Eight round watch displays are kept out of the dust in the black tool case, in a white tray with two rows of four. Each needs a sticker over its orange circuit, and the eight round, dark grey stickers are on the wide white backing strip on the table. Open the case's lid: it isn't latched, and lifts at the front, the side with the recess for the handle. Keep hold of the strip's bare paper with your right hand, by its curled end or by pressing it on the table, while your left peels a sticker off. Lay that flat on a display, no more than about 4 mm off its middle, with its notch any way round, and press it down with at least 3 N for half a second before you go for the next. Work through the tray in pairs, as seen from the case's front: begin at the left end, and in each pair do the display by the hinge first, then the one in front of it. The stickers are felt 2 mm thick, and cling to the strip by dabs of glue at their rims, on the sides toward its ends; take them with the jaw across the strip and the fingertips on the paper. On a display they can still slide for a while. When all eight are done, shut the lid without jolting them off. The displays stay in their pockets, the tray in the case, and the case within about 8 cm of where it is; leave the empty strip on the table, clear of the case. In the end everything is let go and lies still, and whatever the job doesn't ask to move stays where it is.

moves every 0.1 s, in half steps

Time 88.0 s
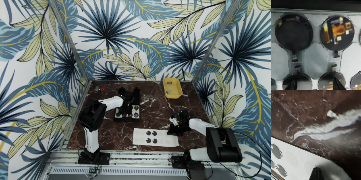C548 R565718330450586505586550494000 L484711372508598517600492498049

R511516483493500492500 L500530483494502500500
R511516483493500492500 L500528483494502500500
R511518483493500492500 L501530480493502498500
R511518483493500492500 L501530480493502498500
R511516483493500492500 L501530480493502498500
R511516483493500492500 L500530483494502500500
R511518483493500492500 L499530481494502500500
R511518483493500492500 L499530481494502500500
R511518483493500492500 L501530480493502498500
R511518483493500492500 L501530480493502498500
R511518483493500492500 L494520490493502498500
R511518483493500492500 L489512498494502500500
R511516483493500492500 L491502499494504500500
R511516483493500492500 L494492500494504500500
R511518483493500492500 L496472500494510500500
R511518483493500492500 L497452497496514501500
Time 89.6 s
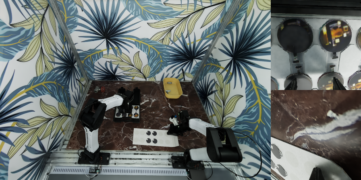C548 R565718330450586505586550494000 L484709373508598516600492497049

R511518483493500492500 L510420481495538504500
R511516483493500492500 L520396464496560506500
R511518483493500492500 L548414432495590510500
R511518483493500492500 L574442402496612512500
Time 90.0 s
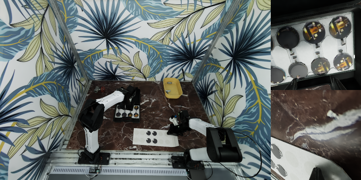C548 R565718330450586505586550494000 L490698371509598515595496470049

R511518483493500492500 L587476378493626516500
R511516483493500492500 L587492378492630518500
R511518483493500492500 L585494389495630515500
R511518483493500492500 L586500396495630515500
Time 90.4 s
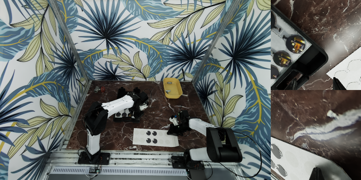C548 R565718330450586505586550494000 L507695353508599508559502419049

R511518483493500492500 L583508394494630517500
R511516483493500492500 L583510394495630519500
R511518483493500492500 L575528402494618517500
R511518483493500492500 L564546411496604517500
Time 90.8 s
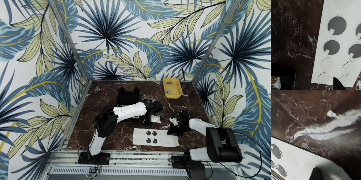C548 R565718330450586505586550494000 L524698336504600503500503400049

R511516483493500492500 L537568436496570512500
R511518483493500492500 L521580460497540508500
R511518483493500492500 L509566484499520503500
R511518483493500492500 L500554496498510501500
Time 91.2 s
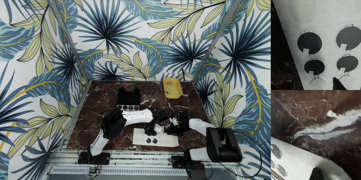C548 R565718330450586505586550494000 L528709329500600501478501402049

R511518483493500492500 L499540498498506501500
R511518483493500492500 L497534497
R511518483493500492500 L494532496
R511516483493500492500 L491532493
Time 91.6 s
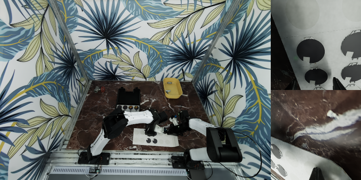C548 R565718330450586505586550494000 L529712329501600502478502403049

R511516483493500492500 L491530493
R511518483493500492500 L491528493
R511518483493500492500 L489522494
R511518483493500492500 L489518494
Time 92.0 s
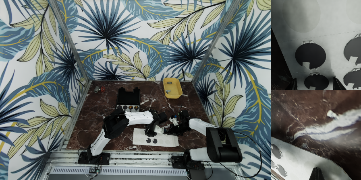C548 R565718330450586505586550494000 L529714329502600502478502403049

R511516483493500492500 L487516494
R511518483493500492500 L486516492497504503500
R511518483493500492500 L486516492497504503500
R511516483493500492500 L489510494
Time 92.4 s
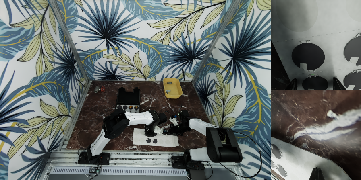C548 R565718330450586505586550494000 L529715329501600502477502403049

R511516483493500492500 L494506496
R511518483493500492500 L494506496
R511518483493500492500 L494506496
R511518483493500492500 L492506497
R511518483493500492500 L492506497
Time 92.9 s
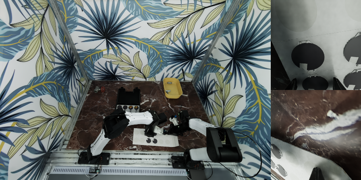C548 R565718330450586505586550494000 L529715329501600502476502403049

R511518483493500492500 L492506497
R511516483493500492500 L494506496
R511518483493500492500 L494506496
R511516483493500492500 L494506496
R511516483493500492500 L492506497
R511518483493500492500 L490506497497500503495
R511518483493500492500 L489506498497500503495
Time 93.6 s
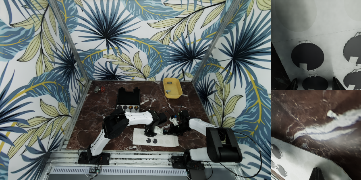C548 R565718330450586505586550494000 L529715329501600502476502403047

R511518483493500492500 L490504495490500506492
R511518483493500492500 L490504495483500507492
R511516483493500492500 L490502497471498509492
R511516483493500492500 L491498493462498513492
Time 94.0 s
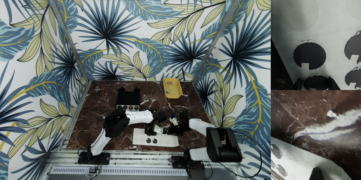C548 R565718330450586505586550494000 L529715330500600496475496403035

R511518483493500492500 L490498491458498514492
R511518483493500492500 L489498489458500514492
R511518483493500492500 L489476487470494512492
R511518483493500492500 L489454487480488510495
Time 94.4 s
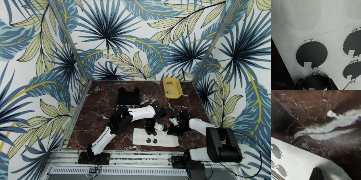C548 R565718330450586505586550494000 L529714331496598481476481405033

R511518483493500492500 L484406493490474508495
R511516483493500492500 L487360499496460506506
R511518483493500492500 L464368546505426507500
R511518483493500492500 L435388586510398509500
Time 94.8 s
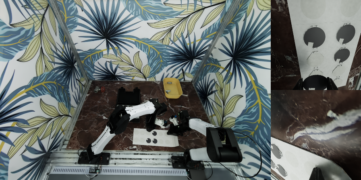C548 R565718330450586505586550494000 L527702334496598479496479402033

R511518483493500492500 L407424620513378510500
R511516483493500492500 L401454637516370513500
R511516483493500492500 L406476638518370514500
R511518483493500492500 L419482639522372513500
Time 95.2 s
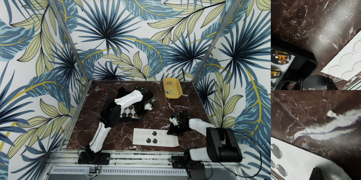C548 R565718330450586505586550494000 L509699357499599484557487419032

R511518483493500492500 L422484642524372512500
R511518483493500492500 L422484647526372511500
R511518483493500492500 L428500646526376511506
R511518483493500492500 L430520639523382510500
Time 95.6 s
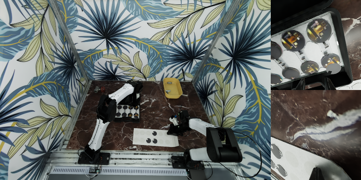C548 R565718330450586505586550494000 L496699379500600494594498466027

R511518483493500492500 L500500500500500500506
R511518483493500492500 L500500500500500500500
R511518483493500492500 L514484486501512497500
R511518483493500492500 L507472508507496495500
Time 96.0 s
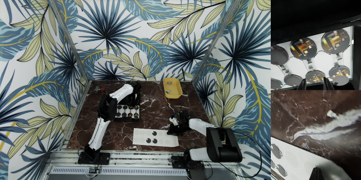C548 R565718330450586505586550494000 L494704380497600492596500471024

R511518483493500492500 L499472513507494495500
R511518483493500492500 L501472513507494495500
R511518483493500492500 L503472512507496495500
R511518483493500492500 L504472511507496495500
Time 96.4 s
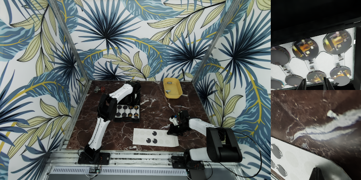C548 R565718330450586505586550494000 L494704380498600492596500471024

R511518483493500492500 L504472511507496495500
R511516483493500492500 L504474509505496496500
R511518483493500492500 L501478504
R511518483493500492500 L500484500
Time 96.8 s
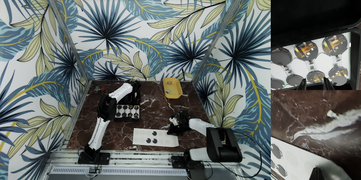C548 R565718330450586505586550494000 L494701382499600494596499473024

R511518483493500492500 L497490497
R511516483493500492500 L499496496
R511518483493500492500
R511518483493500492500
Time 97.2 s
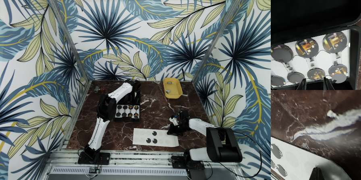C548 R565718330450586505586550494000 L494700382499600494596499473024

R511516483493500492500
R511518483493500492500
R511518483493500492500 L505500491502518499526
R511518483493500492500 L510500481504538499526
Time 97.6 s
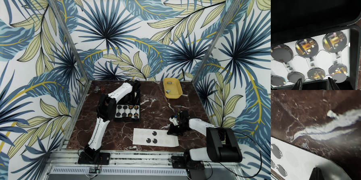C548 R565718330450586505586550494000 L494700381499600494596499471042

R511516483493500492500 L520498462506574498514
R511518483493500492500 L529500448507606495500
R511518483493500492500 L541504439509630494500
R511518483493500492500 L541506439510642494500
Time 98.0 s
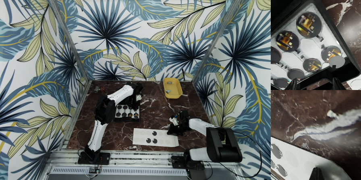C548 R565718330450586505586550494000 L498698372500600496573497431049

R511518483493500492500 L538508444512646493500
R511518483493500492500 L535510448512646493500
R511516483493500492500 L531528460512620493500
R511518483493500492500 L525544471511596496500
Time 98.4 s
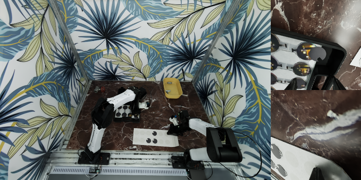C548 R565718330450586505586550494000 L502699362503600499518498402049

R511518483493500492500 L517544489507562497500
R511518483493500492500 L513532499506538498500
R511518483493500492500 L511518506506522498500
R511518483493500492500 L507518502504514500500
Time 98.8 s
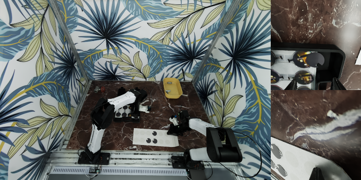C548 R565718330450586505586550494000 L503701361504600501500501400049

R511516483493500492500 L506518498503510501500
R511516483493500492500 L503518497501508502500
R511518483493500492500 L502514495
R511518483493500492500 L503510497
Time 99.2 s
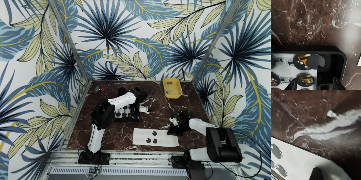C548 R565718330450586505586550494000 L504702361504600502496502400049

R511516483493500492500 L501508497
R511516483493500492500 L499506498
R511518483493500492500 L499506498
R511518483493500492500 L497506499
R511518483493500492500 L497506499
R511518483493500492500 L499506498
R511518483493500492500 L499506498
R511518483493500492500 L499506498
R511516483493500492500 L499506498
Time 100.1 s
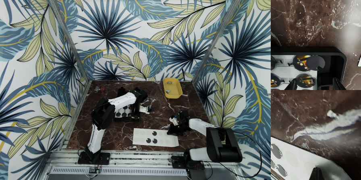C548 R565718330450586505586550494000 L504703361504600502496502400049

R511518483493500492500 L499504498
R511518483493500492500
R511518483493500492500
R511518483493500492500
R511516483493500492500
R511518483493500492500 L501508502
R511518483493500492500 L503516503497498499500
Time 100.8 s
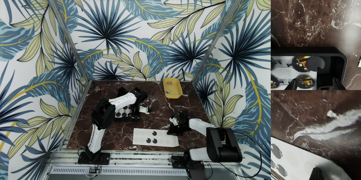C548 R565718330450586505586550494000 L504704361503600502496502400049

R511518483493500492500 L503528503
R511518483493500492500 L503532503
R511516483493500492500 L503532503
R511518483493500492500 L504524505
